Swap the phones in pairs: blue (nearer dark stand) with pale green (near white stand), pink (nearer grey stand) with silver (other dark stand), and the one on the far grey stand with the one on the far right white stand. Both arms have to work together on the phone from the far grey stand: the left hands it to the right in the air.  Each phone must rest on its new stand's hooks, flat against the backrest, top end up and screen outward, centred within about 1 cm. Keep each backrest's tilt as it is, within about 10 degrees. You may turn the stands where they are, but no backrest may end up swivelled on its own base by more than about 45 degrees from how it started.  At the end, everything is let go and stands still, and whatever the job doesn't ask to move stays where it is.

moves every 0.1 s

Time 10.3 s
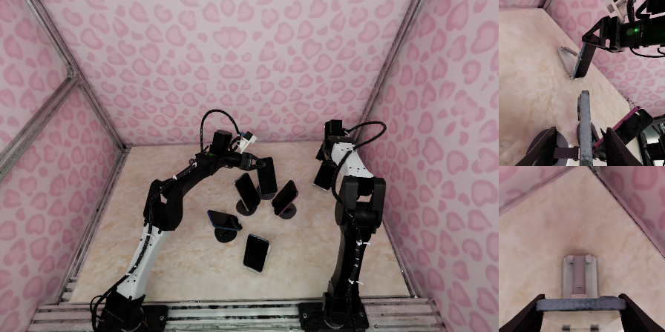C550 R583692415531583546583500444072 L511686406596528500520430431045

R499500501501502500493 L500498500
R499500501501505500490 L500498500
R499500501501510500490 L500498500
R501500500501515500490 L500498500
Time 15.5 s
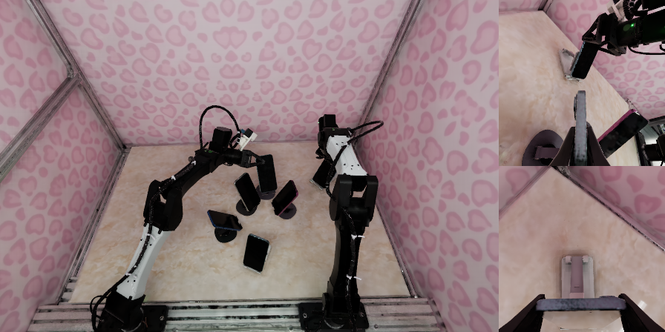C550 R584688415542584534565498424072 L511682407596529501522431431008

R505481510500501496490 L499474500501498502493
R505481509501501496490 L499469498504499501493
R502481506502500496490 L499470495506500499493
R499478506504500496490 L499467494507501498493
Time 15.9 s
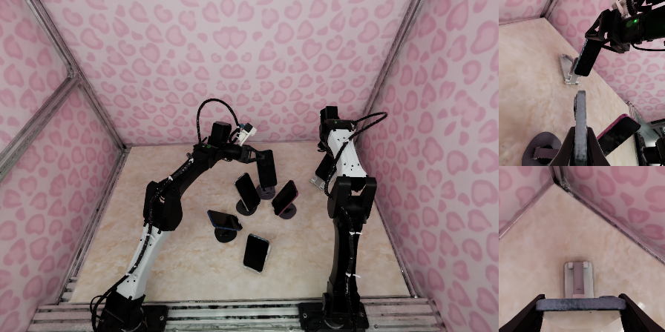C550 R586681416545583535564497423072 L510676407595530504524433430008

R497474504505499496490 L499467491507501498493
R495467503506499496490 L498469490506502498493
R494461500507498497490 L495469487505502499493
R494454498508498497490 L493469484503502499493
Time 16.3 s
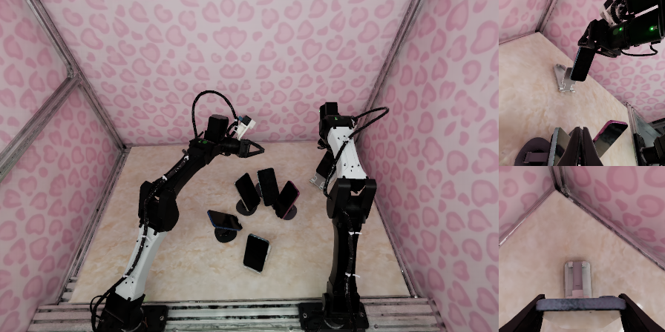C550 R585676415546582535565496424072 L509665406596527505522438424000

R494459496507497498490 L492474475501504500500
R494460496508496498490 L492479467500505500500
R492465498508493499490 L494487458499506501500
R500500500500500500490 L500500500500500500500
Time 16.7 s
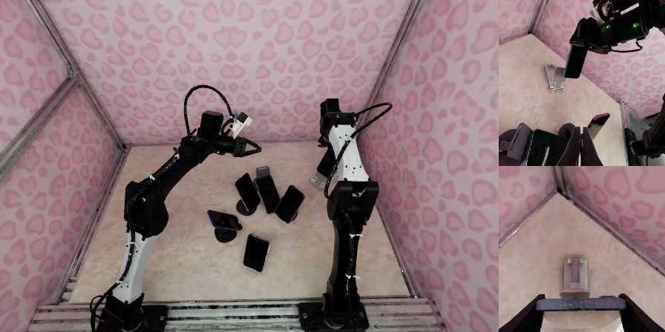C550 R583670412546581536567496425072 L506655397596528504520440423000

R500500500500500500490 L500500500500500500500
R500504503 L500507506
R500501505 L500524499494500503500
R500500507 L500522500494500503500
